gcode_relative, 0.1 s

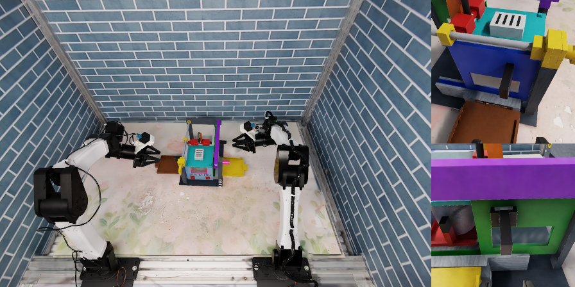R 488 -166 125, 7 96 -25, 100 -7 1, 26. L 383 169 170, 15 -86 -48, -99 -17 1, 40. Camera -120 -86 875, 63 1 -78, 0 -100 -2

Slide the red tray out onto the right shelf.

T1 G91 G1 X-7.5 Y1.0 Z-2.1 A0.2 B0.3 C0.1 S29.2
T2 G91 G1 X0.0 Y0.0 Z0.0 A0.0 B0.0 C0.0 S41.3
